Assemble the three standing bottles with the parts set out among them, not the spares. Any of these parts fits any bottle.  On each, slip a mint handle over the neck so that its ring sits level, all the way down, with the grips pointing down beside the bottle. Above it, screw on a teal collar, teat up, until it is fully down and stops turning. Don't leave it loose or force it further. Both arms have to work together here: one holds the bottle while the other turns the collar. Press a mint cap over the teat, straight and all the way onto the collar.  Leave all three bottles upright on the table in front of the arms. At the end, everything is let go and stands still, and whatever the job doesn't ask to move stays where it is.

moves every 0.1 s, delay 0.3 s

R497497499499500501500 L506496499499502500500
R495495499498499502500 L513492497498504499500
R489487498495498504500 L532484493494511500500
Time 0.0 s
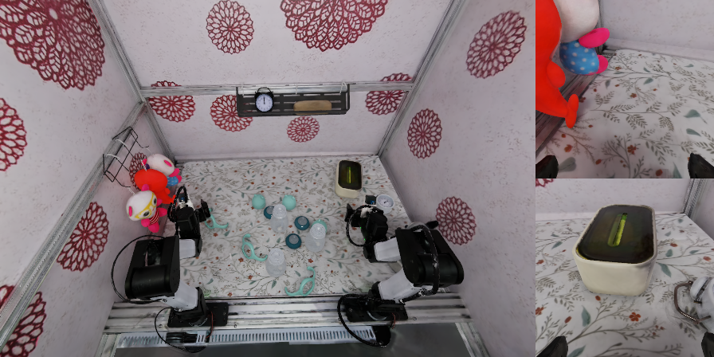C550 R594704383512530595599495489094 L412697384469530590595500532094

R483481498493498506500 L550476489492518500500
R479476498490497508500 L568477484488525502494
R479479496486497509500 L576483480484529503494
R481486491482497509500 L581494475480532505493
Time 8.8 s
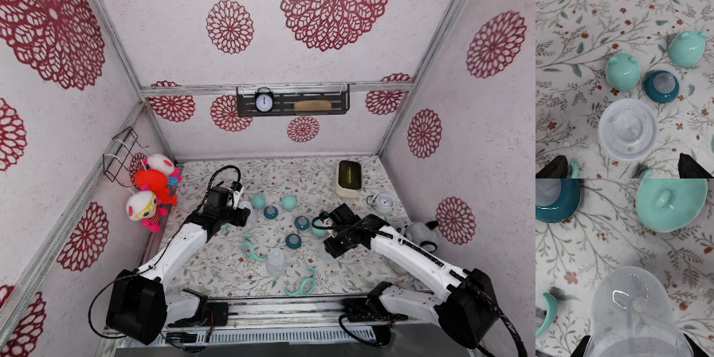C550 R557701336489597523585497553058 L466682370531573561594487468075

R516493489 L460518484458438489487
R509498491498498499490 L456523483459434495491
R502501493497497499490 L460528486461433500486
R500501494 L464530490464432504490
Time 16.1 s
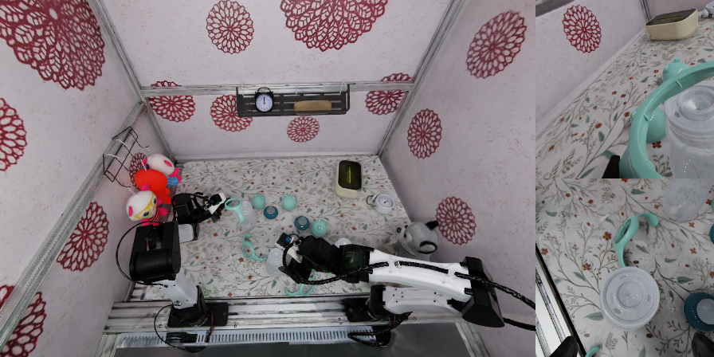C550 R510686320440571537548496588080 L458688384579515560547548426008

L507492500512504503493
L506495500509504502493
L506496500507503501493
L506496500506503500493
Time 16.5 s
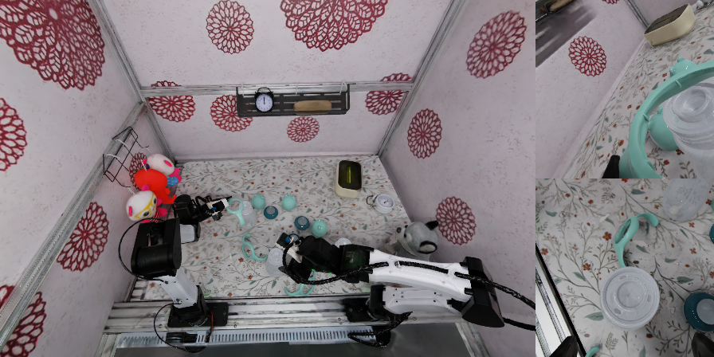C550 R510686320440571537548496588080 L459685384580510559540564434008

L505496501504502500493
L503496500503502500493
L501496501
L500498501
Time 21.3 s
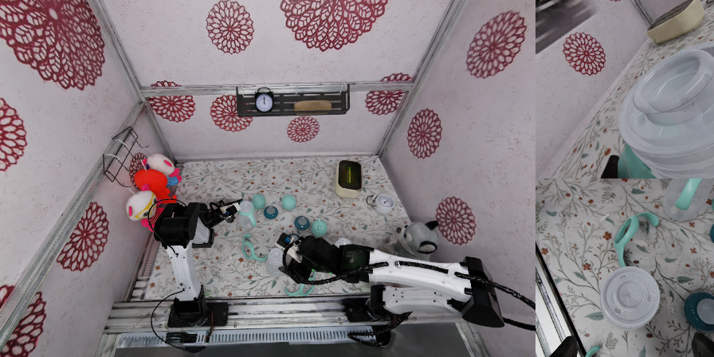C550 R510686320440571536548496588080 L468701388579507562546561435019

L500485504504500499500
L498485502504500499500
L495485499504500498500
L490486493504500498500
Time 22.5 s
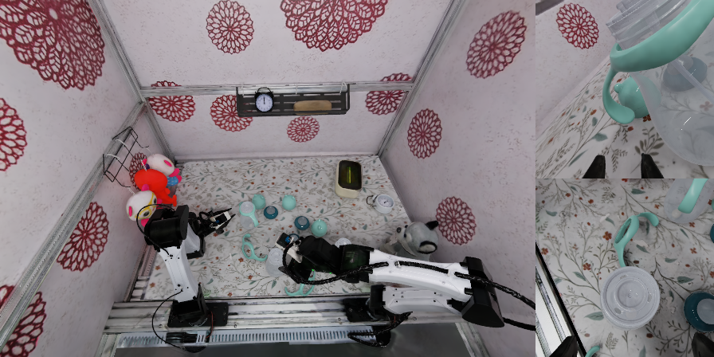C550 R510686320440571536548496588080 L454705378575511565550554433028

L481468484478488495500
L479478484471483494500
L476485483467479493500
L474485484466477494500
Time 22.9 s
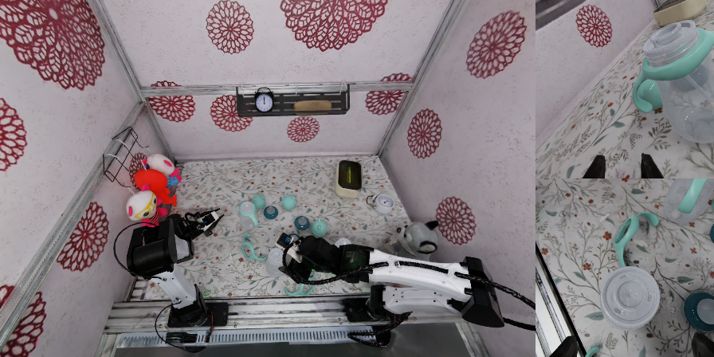C550 R510686320440571536548496588080 L446693373570515570556549434028

L472481484466475495500
L470478481466473496500
L470477477466471497500
L468475473466468499500
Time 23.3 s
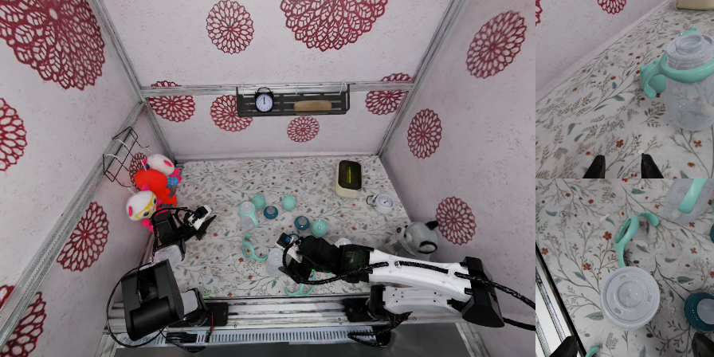C550 R510686320440571536548496588080 L439688368555535576571527436028

L467473470467467501500
L463470467468465504500
L461467464469463507500
L459465461469462511500
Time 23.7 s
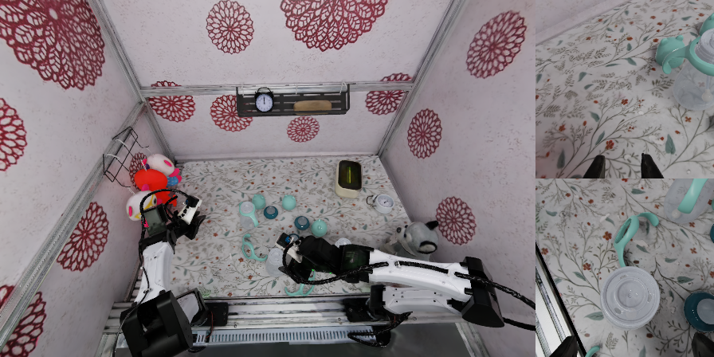C550 R510686320440571536548496588080 L430682362534560572587508451028

L459464459469462514500
L465471463475468514500
L473475468481474512500
L483482476490481509500
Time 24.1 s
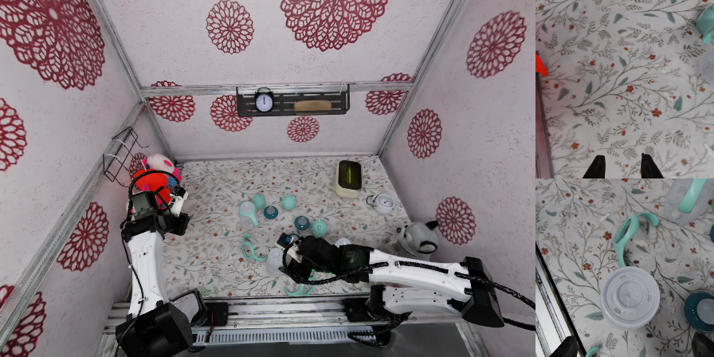C550 R510686320440571536548496588080 L416672352502586551598507483028

L490483487497488506500
L495483496503492504500
L496481502507494503500
L497480506509496503500
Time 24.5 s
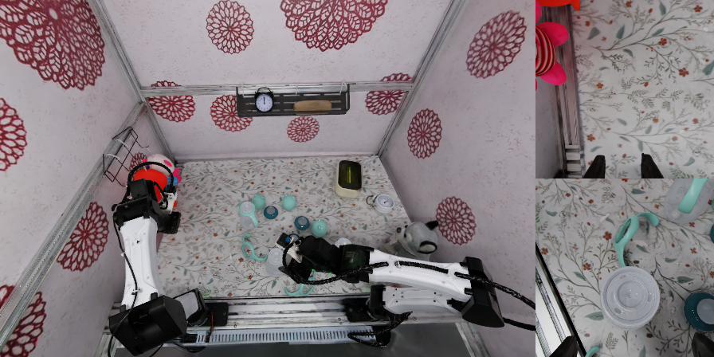C550 R510686320440571536548496588080 L411672343489594533599513496028

L498479508510496503500
L499481507509497502500
L499486506508498502500
L499491505505499501500
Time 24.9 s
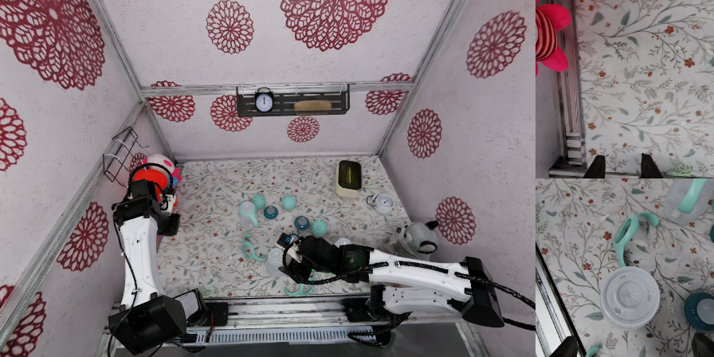C550 R510686320440571536548496588080 L411671343488594532599514499028

L499497504
L499500503
L500501502
hold
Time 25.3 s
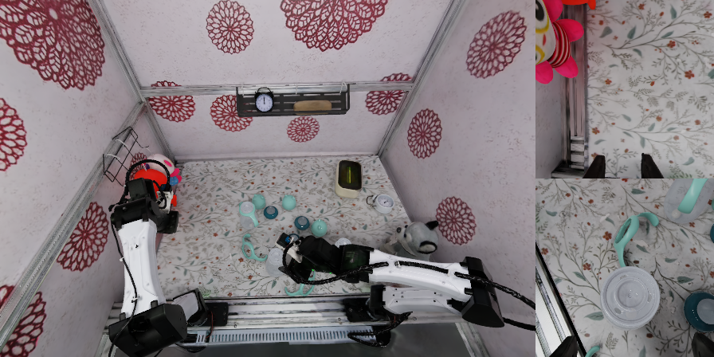C550 R510686320440571536548496588080 L410667344485591538599515502028

hold
hold
hold
R493503503501500503500
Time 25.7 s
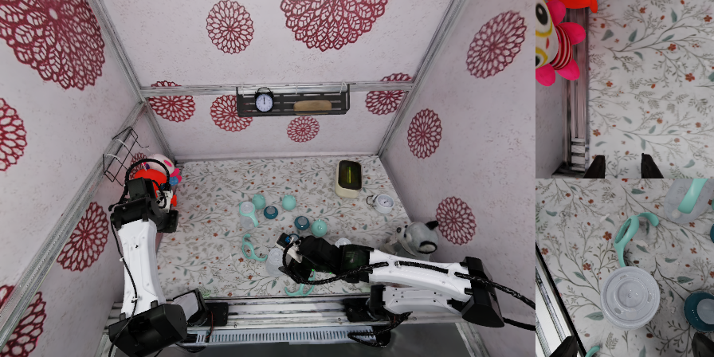C550 R510686320440571537548496588080 L410667344485591539599515502028

R486505506501500505500
R479518509501500504500
R476532512
R479538512
R482534512
R487521509501500502500
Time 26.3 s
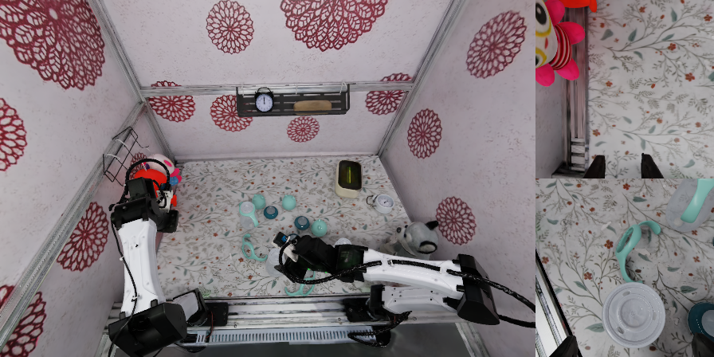C550 R504692322439570537548496588080 L410667345485591538599515502028

R492514507501500502500
R498509505
R502508504500500500500
R504508503500501499460
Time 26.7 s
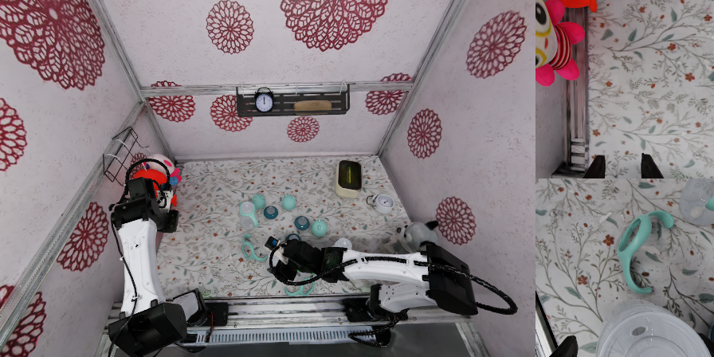C550 R500699324439571536547496588080 L410667345485591538599515502028

R505509503500501498460
R505509503500501498479
R505509502500501498483
R506504502500501498483
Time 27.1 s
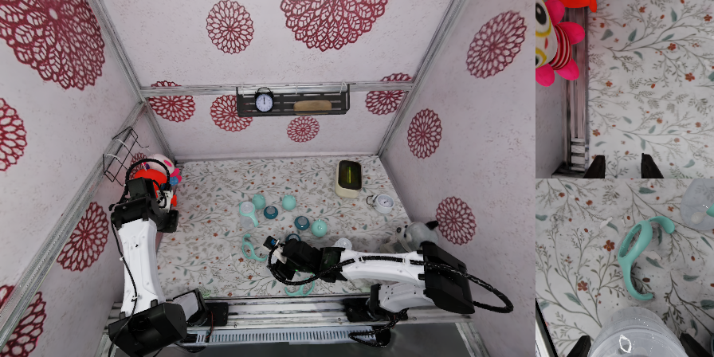C550 R499699324438570536547497588058 L410667345485591538599515502028

R507499501499500498483
R503482501
R498465501
R479448507500499500490
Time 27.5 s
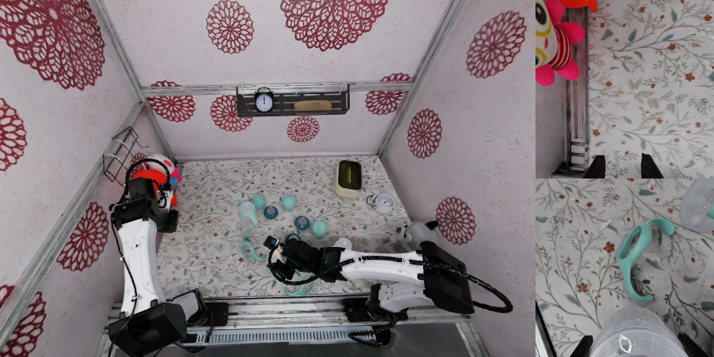C550 R499699324438569536547497588058 L410667345485591538599515502028

R460437515501499503490
R445447524
R441464530500500499490
R440486533499501496490
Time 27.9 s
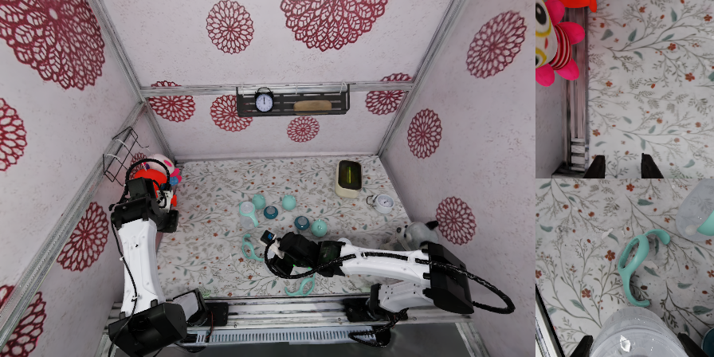C550 R492686327437569536547497588058 L410667345485591538599515502028

R439497534499501496490
R440512533499500496490
R442522532499500496490
R445531530499500497490
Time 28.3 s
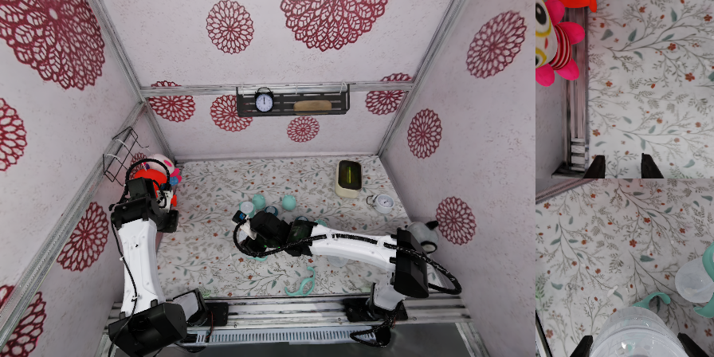C550 R467680339438569537548496588058 L410667345485591538599515502028

R445535529
R456528523
R467519517500499502490
R483504509
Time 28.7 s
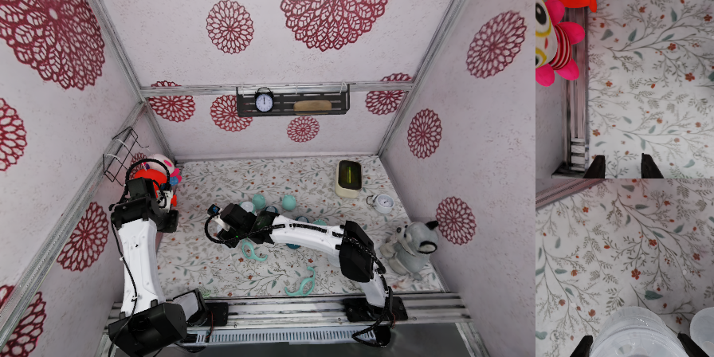C550 R450691348441572536548495587058 L410667345485591538599515502028

R491491505501499503490
R494486503501500503490
R496489502
R497491501
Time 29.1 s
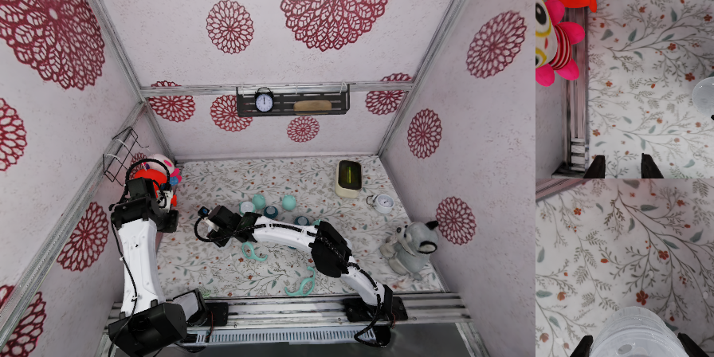C550 R443699352441573536548496588058 L410667345485591538599515502028

R497493501
R497494501
R498495501
hold
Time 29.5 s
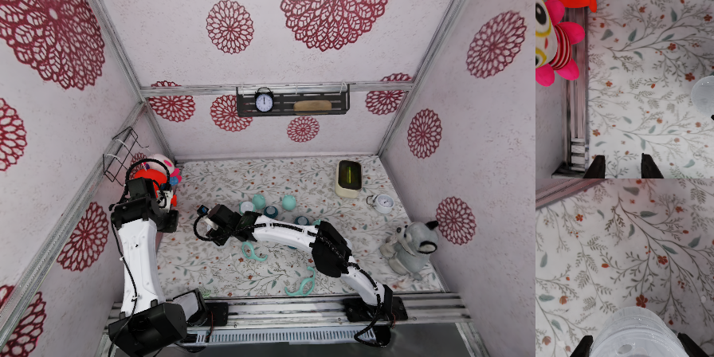C550 R442697352441572536548496588058 L410667345485591538599515502028

R501503500
R500503500
R500502500
hold
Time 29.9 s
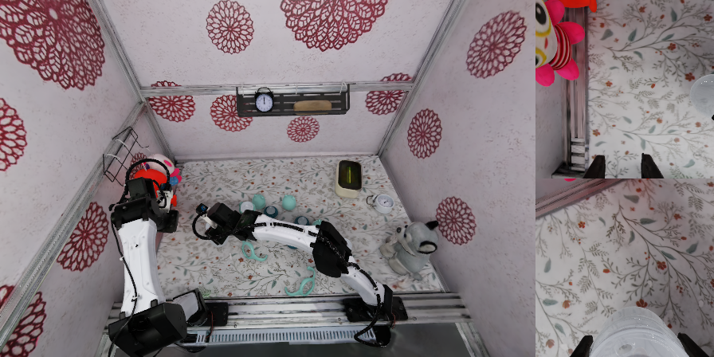C550 R441695353440571536548496588058 L410667344485591538599515502028

hold
hold
hold
R498501501501500501490
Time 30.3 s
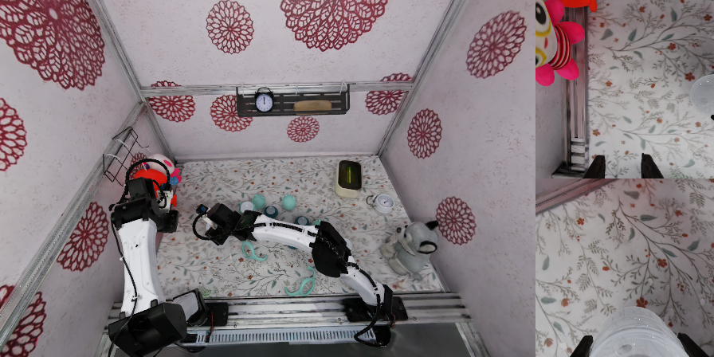C550 R441696353440571536548496588058 L410667344485591538599515502028

R497503501501500502490
R497510501
R498517501
R501522500
R502521499500500499490
R501514499
R502511499
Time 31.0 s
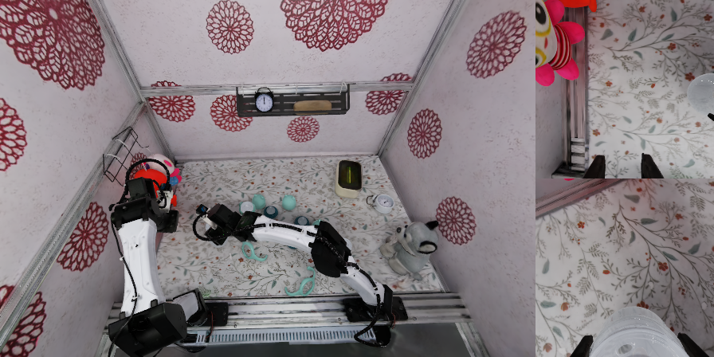C550 R441699353439571536548496588058 L410667344485591538599515502028

R503511499499500498524
R503511498499500498524
R508505496499500498518
R512499494
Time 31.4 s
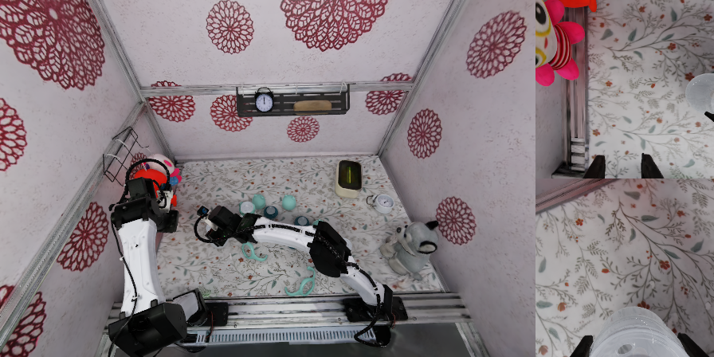C550 R441699353438570537548496588063 L410667344485591538599515502028

R521483488500499498500
R527460484
R536450479504491493500
R540449475506483487500
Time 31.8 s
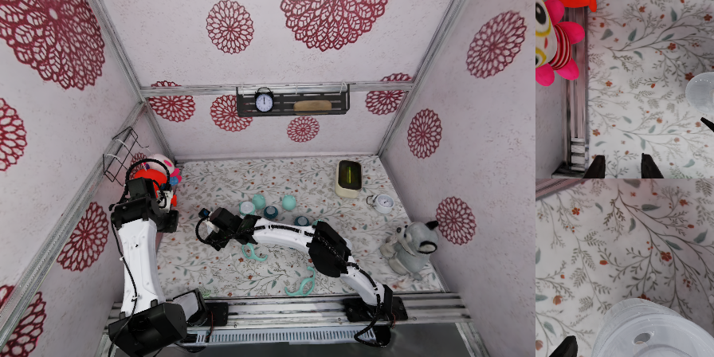C550 R444705352442573535548496588080 L410667344485591538599515502028

R550474471507471473482
R561501467507462461482
R571517465505453455473
R579521463502448453482
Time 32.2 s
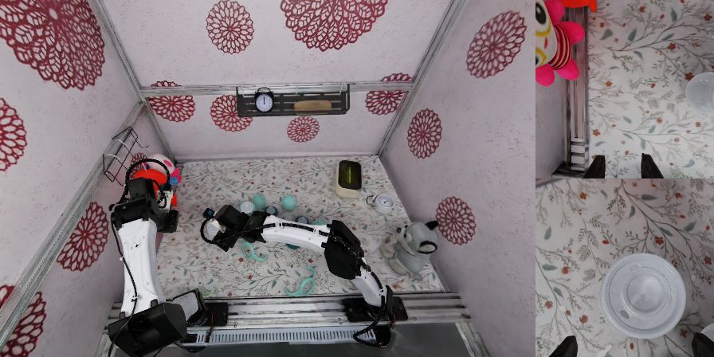C550 R455693346448580531532485594068 L410667344485591538599515502028

R583523463496445453485
R585522463491445453493
R568521469489453462500
R554524475489462469500
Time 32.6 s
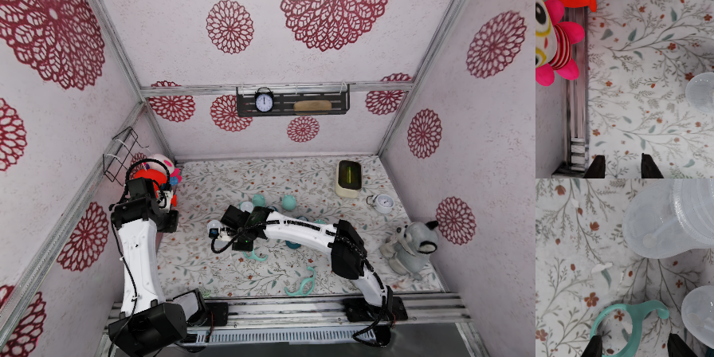C550 R475700337476596515478479595042 L410667344485591538599515502028

R536517482491475479500
R524507488494485487500
R516500491496492492500
R512498493497496495500
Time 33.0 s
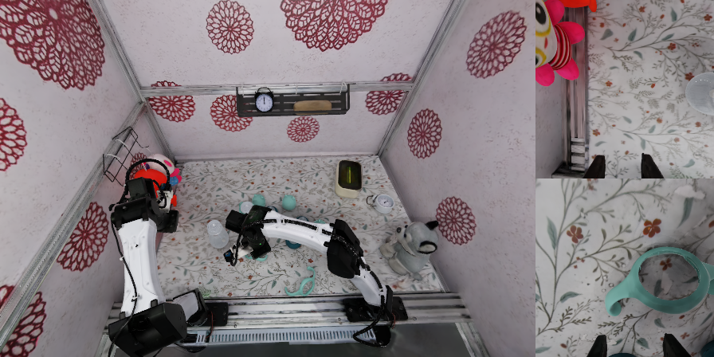C550 R488707332499600504444496583040 L410667344485591538599515502028

R511498494497497495500
R511498494497498495500
R509498494498499496500
R506499495498499497500
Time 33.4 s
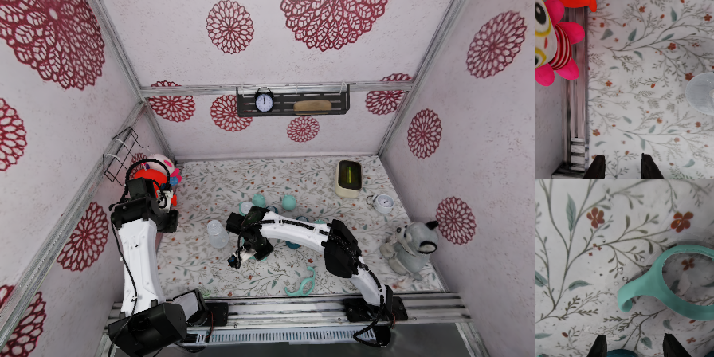C550 R489707332501600503441498580040 L410667344485591538599515502028

R504500497
R502500498
hold
hold
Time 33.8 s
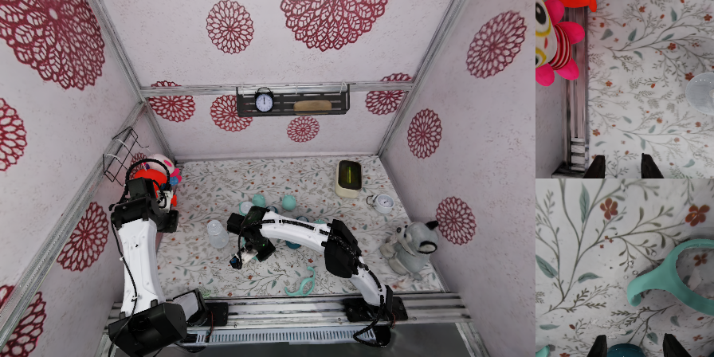C550 R491706331504600502439501580040 L410667344485591538599515502028

hold
R495507502501501503500
R492514504502501504500
R494527505502501504500
R498536504502502503500
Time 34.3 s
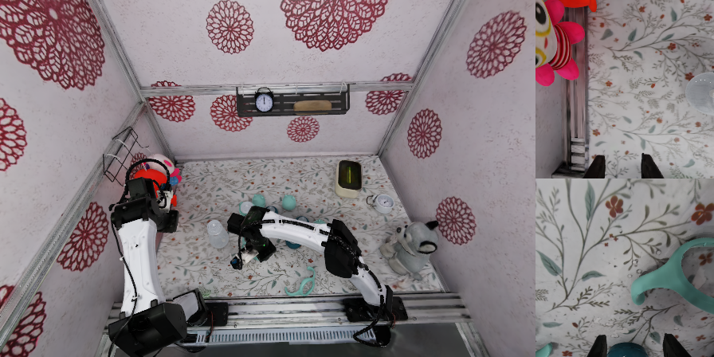C550 R491706331504600501439502579040 L410667344485591538599515501028

R501536503
R500532503501502502500
R499521503501501502500
R499515503
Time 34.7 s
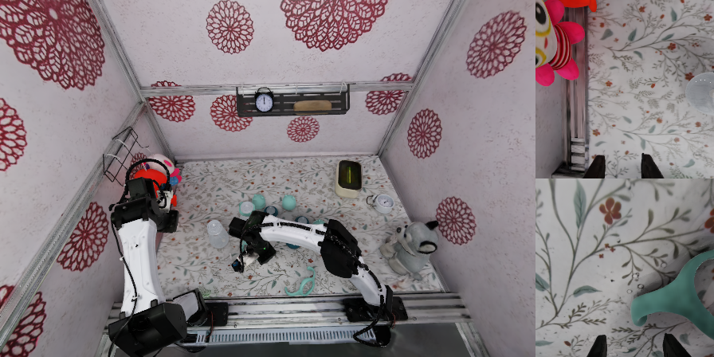C550 R492716330505600501439502579040 L410667344485591538599515501028

R502512502
R504510501500502499500
R502506501500502499486
R502505502500502499486
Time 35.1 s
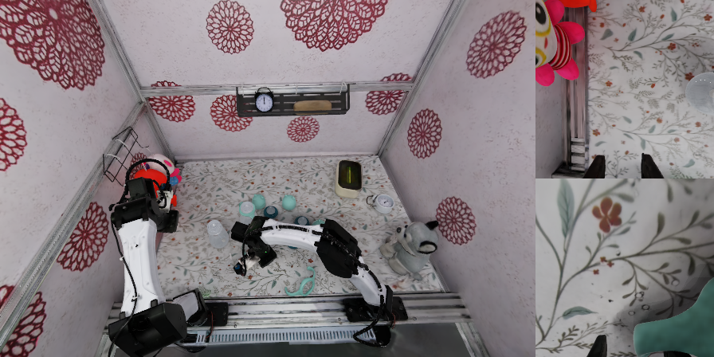C550 R492721330504600501439501579040 L410667344485591538599515501028

R502505502500502500482
R502505502500501500488
R502505501500501500487
R502504500500501499493
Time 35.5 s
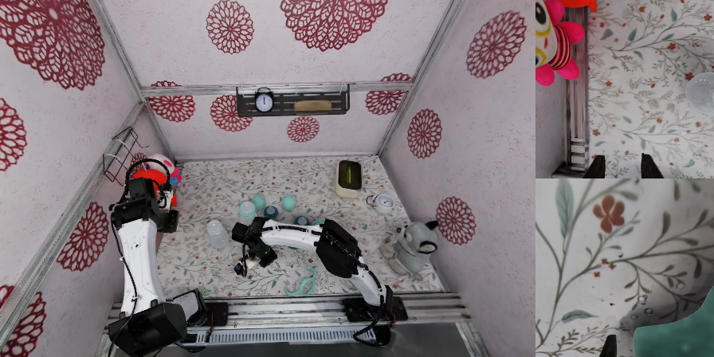C550 R492721330504600501439501579021 L410667344485591538599515501028

R502503500500501499489
R502503500500501499489
R502497500500500499491
R501491500500500499491
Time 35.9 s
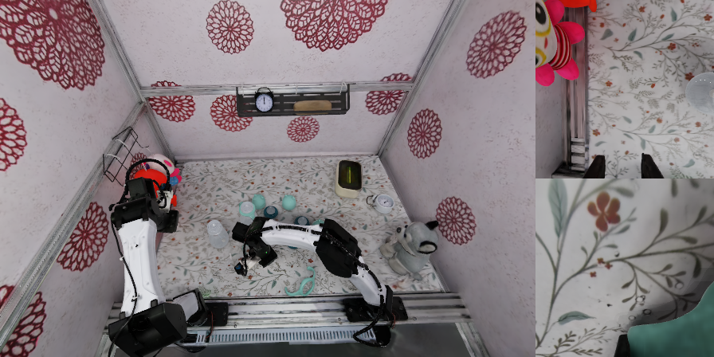C550 R492722331504600501440501580010 L410667344485591538599515501028

R499475498500500501491
R497459497
R484451493503503511491
R474449488506506519491
R467447487509518529491
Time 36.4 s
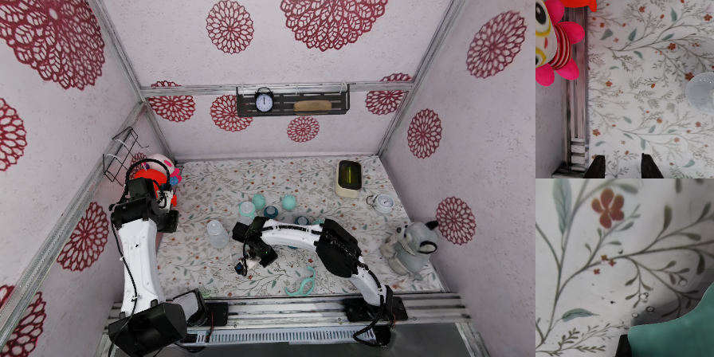C550 R493720331505600501440502580010 L410667344485591538599515501028

R456441489512528538491
R444439498511537546491
R436439508509543550491
R431446517504544553491
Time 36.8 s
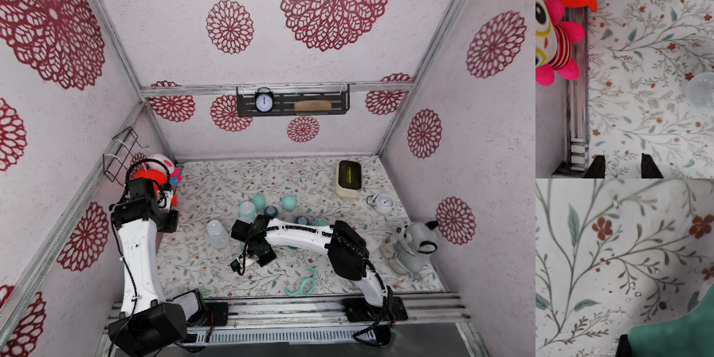C550 R487708326485598509457485589010 L410667344485591538599515501028

R430450520501542554491
R433454523498538554491
R435452525496535555491
R441452527495530552491
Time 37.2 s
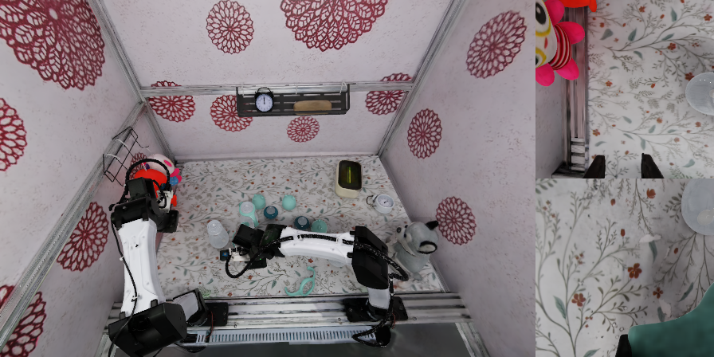C550 R474703328458588522498475597009 L410667344485591538599515501028

R447455527494526548491
R457461524496519539491
R467469520497514531491
R478472515499510522492
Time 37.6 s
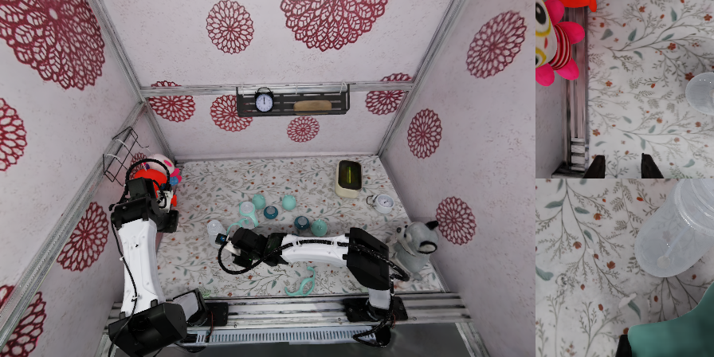C550 R458699334433566534538491592009 L410667344485591538599515501028

R485472512501507516491
R489472510503505513492
R491475508504503510492
R492477508504503509492
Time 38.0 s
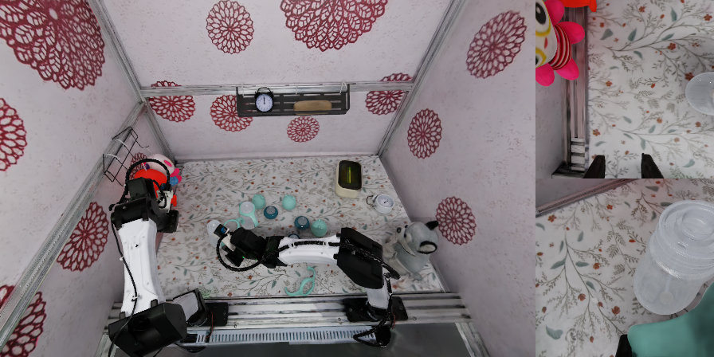C550 R453698336427558537546502589009 L410667344485591538599515501028

R493478507504503508492
R494481506504502507492
R496484505503501505492
R497488503502501503492
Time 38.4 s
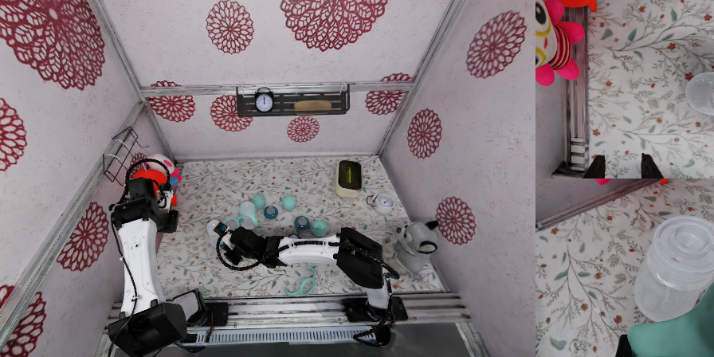C550 R452695337425554539548503588009 L410667344485591538599515501028

R499491501
R499492500
R499493499
R499493499
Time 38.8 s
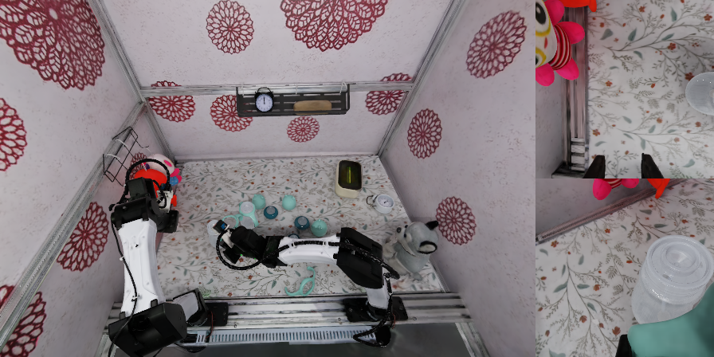C550 R451694338425552541549503587009 L410667344485591538599515501028

R499493499
R499493499
R499493499
R499494499
R499495499
R500497499
hold
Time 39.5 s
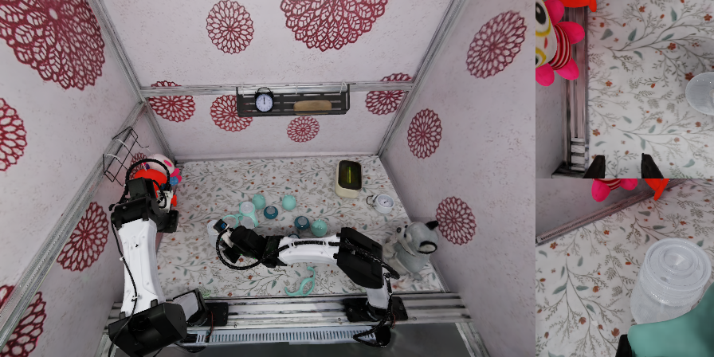C550 R451693339424551541549503587009 L410667344485591538599515501028

R501501499
R500502499
R500502499
hold
